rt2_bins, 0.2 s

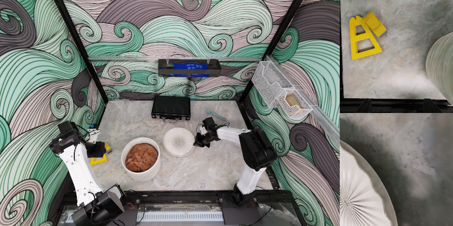R 320 -119 26, 11 49 -87, -21 -84 -50, 2. L 180 395 230, 33 -1 -94, 1 -100 2, 55. Camera -131 60 885, 64 -2 -77, -1 -100 1

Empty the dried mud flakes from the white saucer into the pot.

0 128 128 129 129 128 128 255 128 128 128 128 128 128 103
